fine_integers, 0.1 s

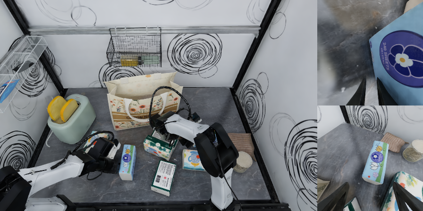R 333 -225 125, 38 -73 -57, -89 -47 0, 84. L 204 127 33, 24 -39 -89, -23 -91 33, 23. Camera -127 -51 879, 64 -1 -77, -1 -100 1
33346,-22469,12527,20757,-12510,10828,8371,20425,12722,3335,27260,-2643,3942,2312

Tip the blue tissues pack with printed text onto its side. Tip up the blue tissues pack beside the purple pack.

33344,-22485,12545,20755,-12503,10822,8396,20514,13093,3214,27124,-2768,3888,2186
